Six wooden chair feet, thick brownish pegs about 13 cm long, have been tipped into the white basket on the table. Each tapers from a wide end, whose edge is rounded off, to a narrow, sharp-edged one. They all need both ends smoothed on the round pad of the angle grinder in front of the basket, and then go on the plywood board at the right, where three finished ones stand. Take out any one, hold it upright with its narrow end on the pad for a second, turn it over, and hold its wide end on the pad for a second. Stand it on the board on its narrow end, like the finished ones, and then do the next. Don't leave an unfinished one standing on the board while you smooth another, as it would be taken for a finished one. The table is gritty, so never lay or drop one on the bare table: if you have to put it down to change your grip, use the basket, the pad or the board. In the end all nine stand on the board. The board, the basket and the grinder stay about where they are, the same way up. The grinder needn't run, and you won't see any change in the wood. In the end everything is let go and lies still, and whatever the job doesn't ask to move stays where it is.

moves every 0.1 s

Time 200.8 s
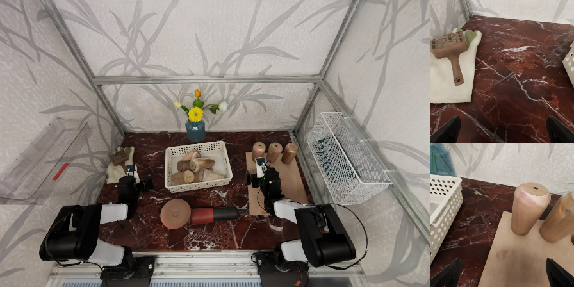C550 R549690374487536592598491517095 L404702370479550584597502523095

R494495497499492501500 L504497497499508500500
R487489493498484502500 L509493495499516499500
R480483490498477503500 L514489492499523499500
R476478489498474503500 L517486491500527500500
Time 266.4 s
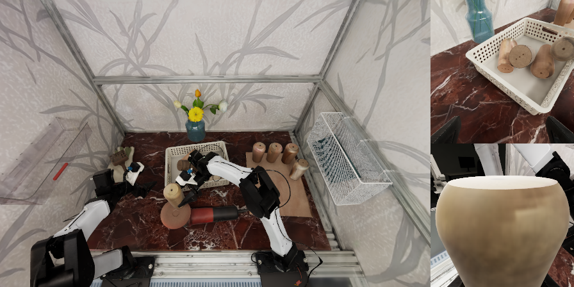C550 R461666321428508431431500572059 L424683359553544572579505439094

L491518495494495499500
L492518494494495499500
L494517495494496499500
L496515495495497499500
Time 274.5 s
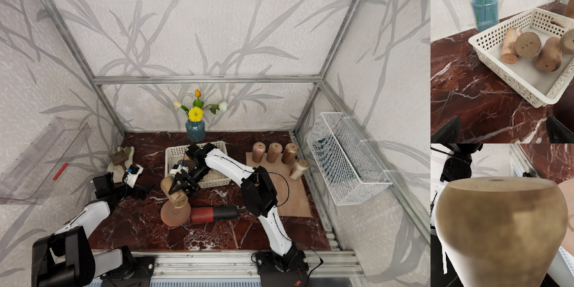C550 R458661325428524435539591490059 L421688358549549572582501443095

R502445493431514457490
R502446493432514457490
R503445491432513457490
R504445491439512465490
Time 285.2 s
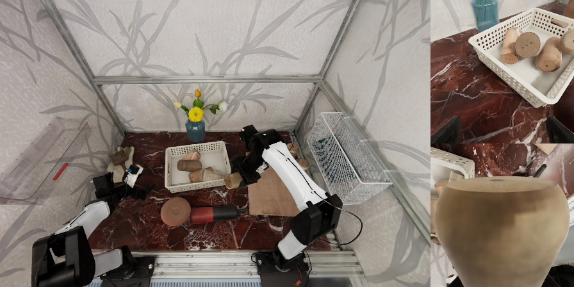C550 R522661342465593496540511409059 L421688358549549572582501443095

R528489497511505495490
R530491498512505493490
R532493499513505492490
R527492498511504494490
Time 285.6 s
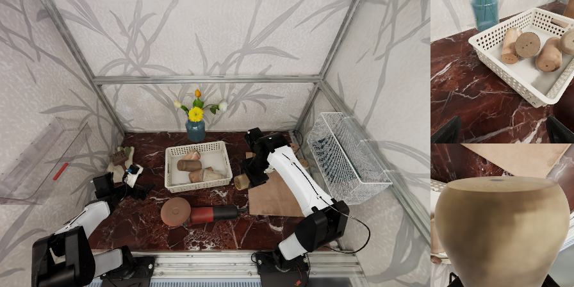C550 R533665343480598504539512409059 L421688358549549572582501443095

R531492500512505492490
R533494502513504490490
R526493500511504493490
R530494501512504491490
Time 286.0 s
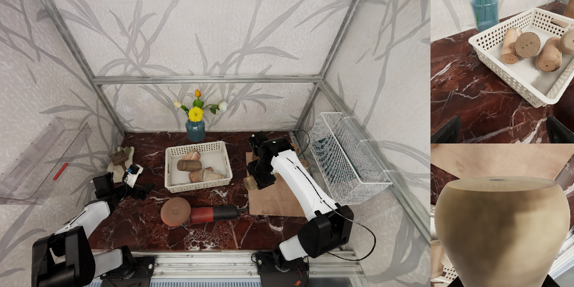C550 R543669345496599511539512409059 L421688358549549572582501443095

R532495503514504488490
R526493501513504492490
R530493503513504489490
R534495506515504487490
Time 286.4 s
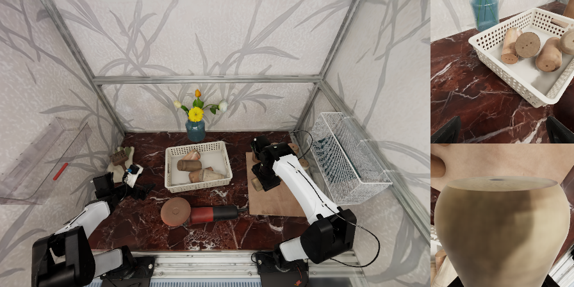C550 R552672346513598518540511409059 L421688358549549572582501443095

R527494504513504490490
R530495504513505488490
R533494507515505486490
R540498507516506482490
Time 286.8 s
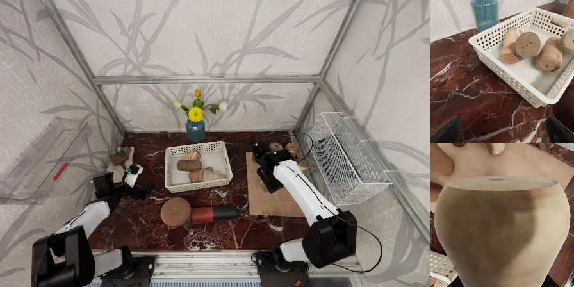C550 R562677348531592523541509409059 L421688358549549572582501443095

R544499507516506479490
R544497510517506478490
R544496512518507477490
R543494513518508476490
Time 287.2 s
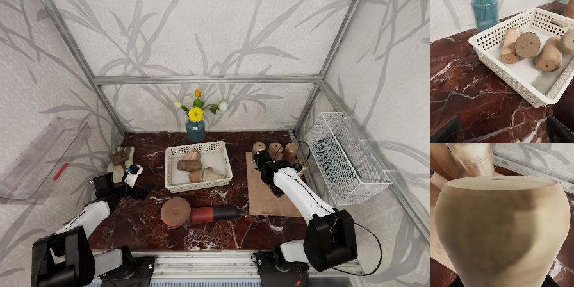C550 R575683348554580527540504408059 L421688358549549572582501443095

R543493513518509476490
R542493513518509475490
R542495512516510475490
R541496512515511475490
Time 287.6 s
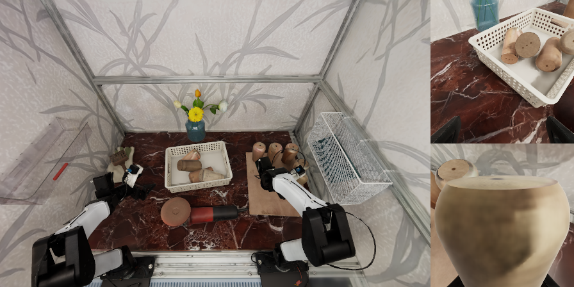C550 R587688350574561528535500406059 L421688358549549572582501443095

R540494513515512475490
R538493512515513474490
R536492511515514474490
R526487508514511481490
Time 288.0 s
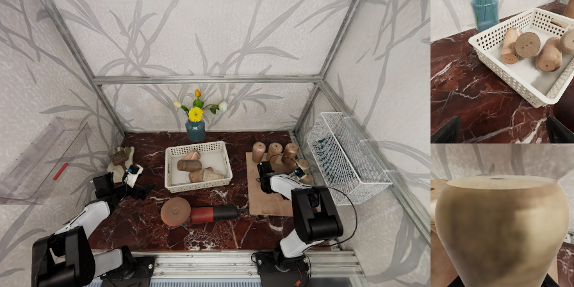C550 R598693352589540521525495403059 L421688358549549572582501443095

R524486507513510483490
R522484505513510484490
R522488503511510484490
R516489501509508488490
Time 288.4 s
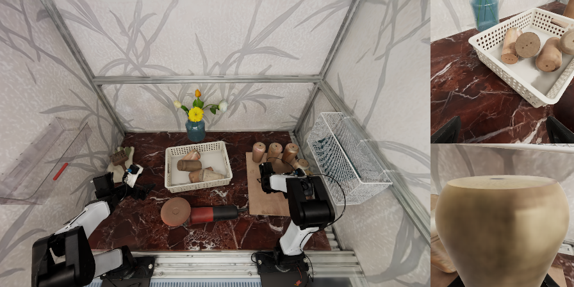C550 R604694353596525515517495402059 L421688358549549572582501443095

R513488501509507490490
R512487501510507490490
R513489501509507491490
R512489502509507492490
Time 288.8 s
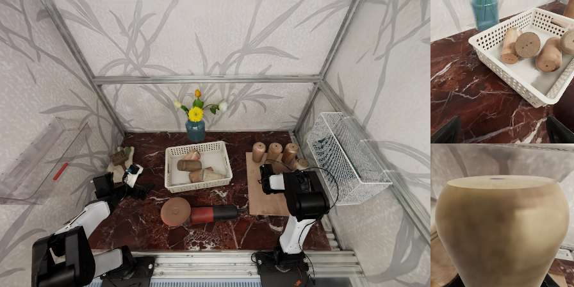C550 R606696353598517511512492401059 L421688358549549572582501443095

R511487502510507492490
R511487503510506492490
R510487503510506493490
R508486502510504495490
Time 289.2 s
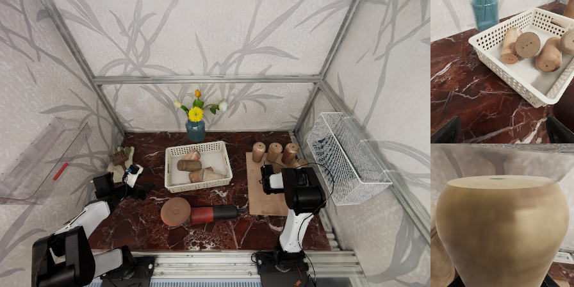C550 R609697353599511507508492401059 L421688358549549572582501443095

R506485502509503496490
R504484502509502497490
R504485500508502498490
R504486499507502499490
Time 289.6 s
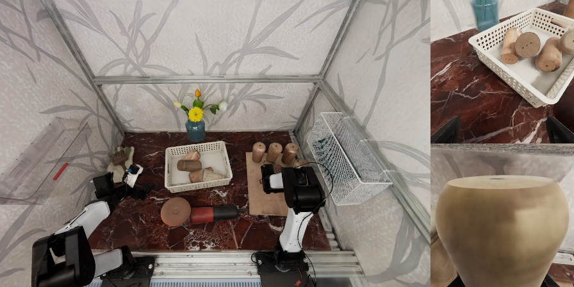C550 R609697354599508506507495400059 L421688358549549572582501443095

R504486499507502499490
R503487499506502499490
R502488500506501499490
R501490500505501499490
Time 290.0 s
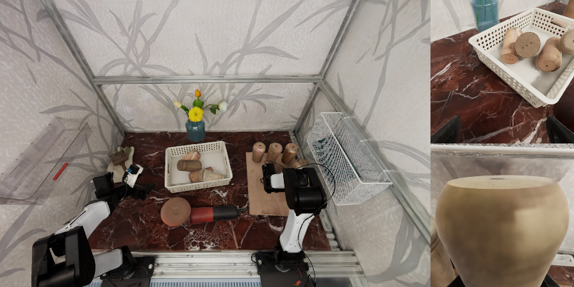C550 R610694354600508505506498400059 L421688358549549572582501443095

R500493501503501499490
R500497500
hold
hold
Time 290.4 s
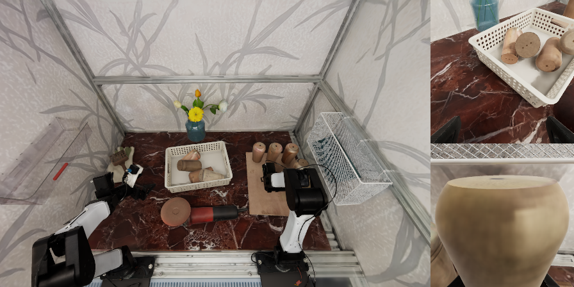C550 R610693353600508505505501400059 L421688358549549572582501443095

hold
hold
hold
hold
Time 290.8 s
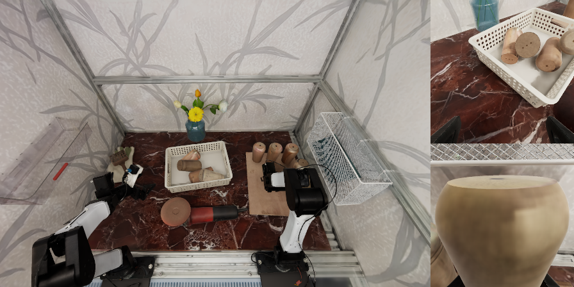C550 R610693354600508505505501400059 L421688358549549572582501443095

hold
hold
hold
hold
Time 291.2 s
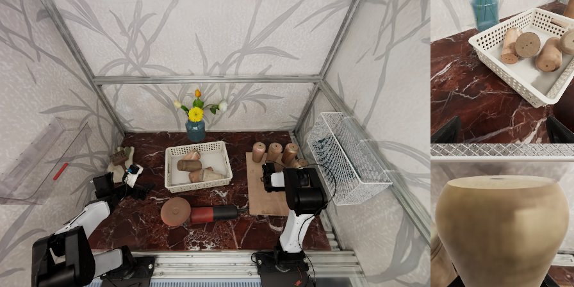C550 R610693354600508505505500400059 L421688358549549572582501443095

hold
hold
R500508500
R500516500
R500517500
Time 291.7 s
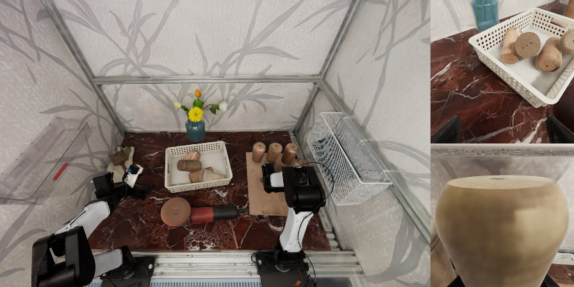C550 R610697354600508505505498400059 L421688358549549572582501443095

R500516500
R500513499
R500513498
R501511497
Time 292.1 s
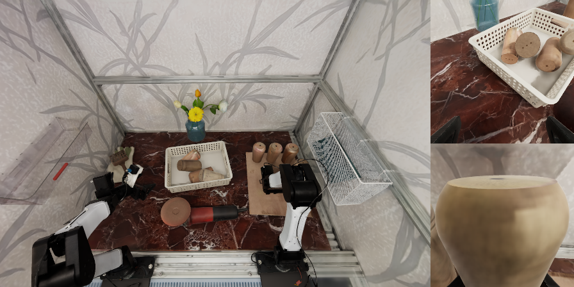C550 R610701355600508505505500400059 L421688358549549572582501443095

R501510496
R501510496
R501509496
R501509496
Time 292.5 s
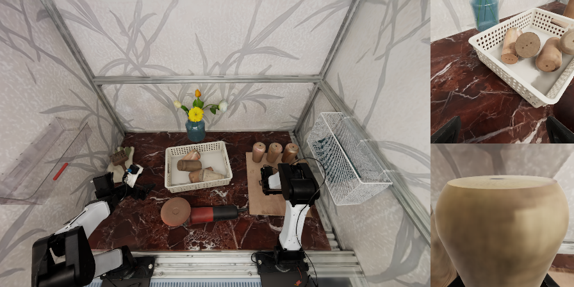C550 R610703355600508505505502400059 L421688358549549572582501443095

R501508495
R501506495
R501505494
R500505494
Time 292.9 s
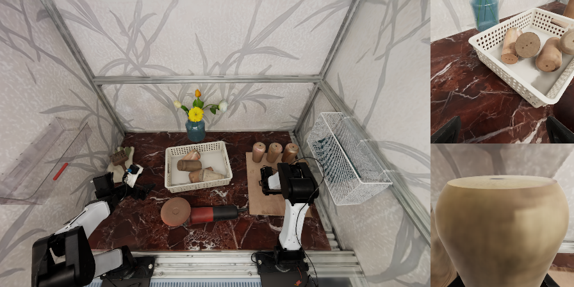C550 R610704355600506505505503400059 L421688358549549572582501443095

R500505494
R501505494
R501505495
R500505495
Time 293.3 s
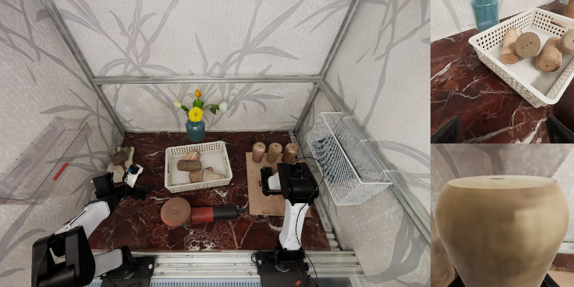C550 R610704354600506505504502400059 L421688358549549572582501443095

R500505496
R500504498
R500504498
R500504499
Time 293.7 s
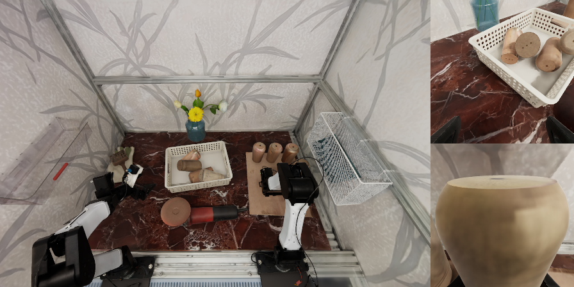C550 R610704354600505504504500400059 L421688358549549572582501443095

R500504500
R500504500
R500504501500499503490
R500504501500499503490
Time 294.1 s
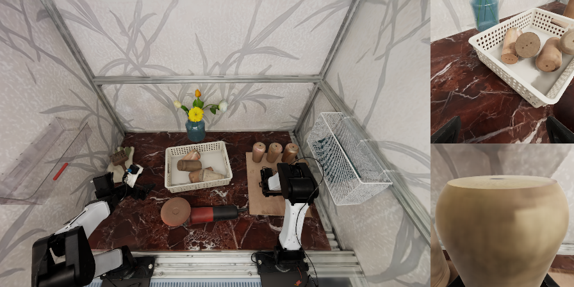C550 R610704353600504504504500400059 L421688358549549572582501443095

R500504502501499503490
R500504502500499503490
R500504502500499503490
R500504502500499503490
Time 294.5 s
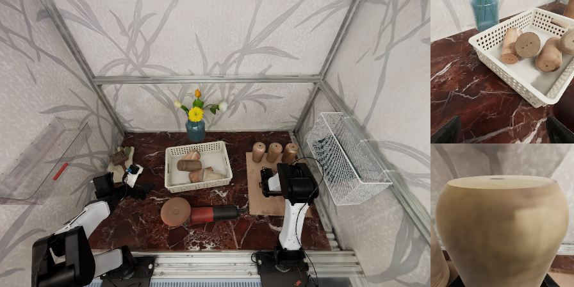C550 R610704353600504504504500400059 L421688358549549572582501443095

R500504502500499503490
R500504502501499504490
R500504502501499504490
R500504502501499503490
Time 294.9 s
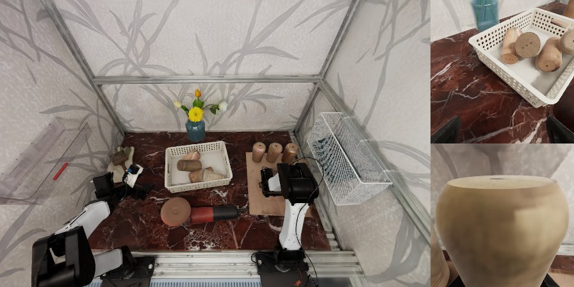C550 R610704353600504504504500400059 L421688358549549572582501443095

R500503501501499503490
R500503501
R499503501
R499503501
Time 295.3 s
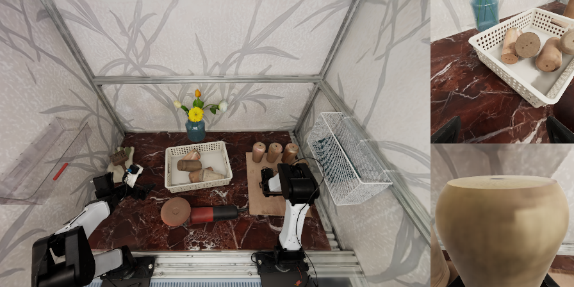C550 R610704353600505504504500400059 L421688358549549572582501443095

R499503501
R499501501500500502526
R499500501500500502526
R499499501500500501523
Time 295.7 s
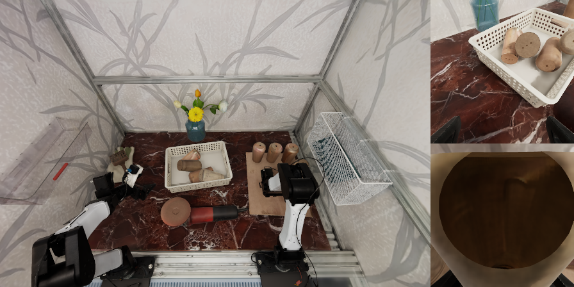C550 R610707353599512506506499400083 L421688358549549572582501443095

R500491500501501496500
R482475500502494494500
R463461501502486494500
R450452502498480491500
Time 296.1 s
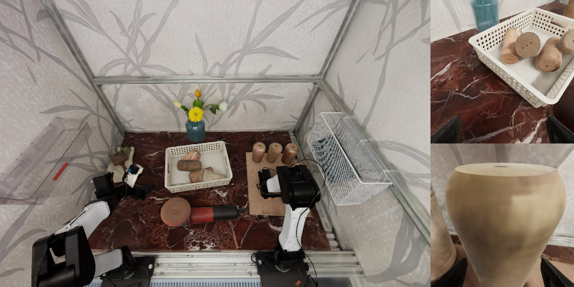C550 R603704353598514515515500401083 L421688358549549572582501443095

R447450505494479488500
R455458505490483486500
R461464503487485484500
R470468501489489484500
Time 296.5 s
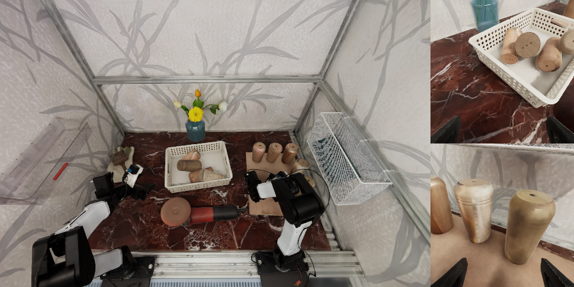C550 R587696356592514537538491408083 L421688358549549572582501443095

R470465504491489484500
R467463506492488484500
R469464508494489485500
R466463510495489485500
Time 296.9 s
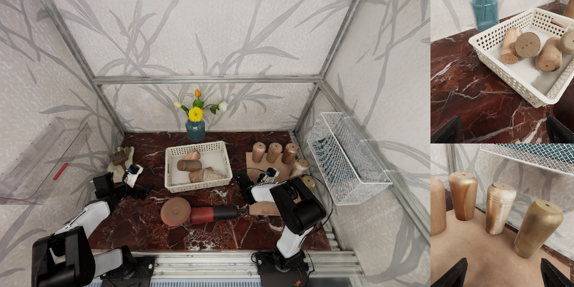C550 R576692358586514549551478417083 L421688358549549572582501443095

R465463511494489485500
R466464510495490486500
R465464510494489486500
R465464510494489486500
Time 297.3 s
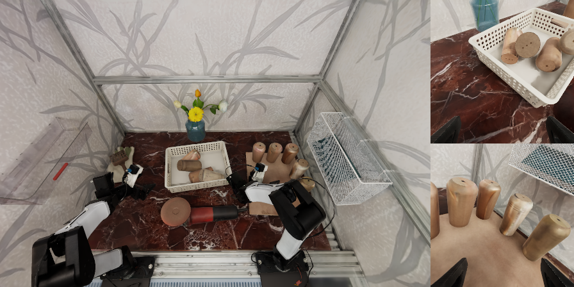C550 R564687362579515559561466428083 L421688358549549572582501443095

R467467509494489487500
R463466511494489488500
R461466512494489488500
R464467512495490489500
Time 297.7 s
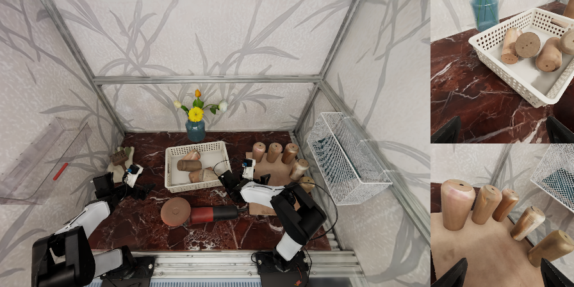C550 R552682365570518569568454443083 L421688358549549572582501443095

R464469510494490488500
R464470510492490487500
R466470510494491489500
R464472510493490488500
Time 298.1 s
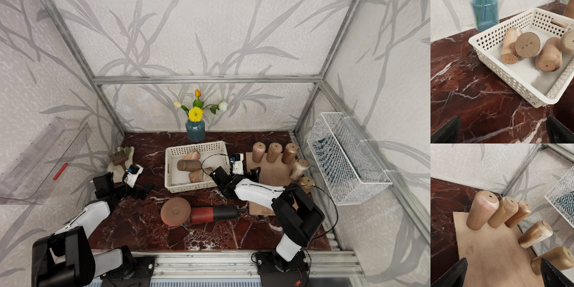C550 R540677369561522576572445458083 L421688358549549572582501443095

R463477510491489487500
R466480509492490487500
R464480509492489488500
R463480509491489487500
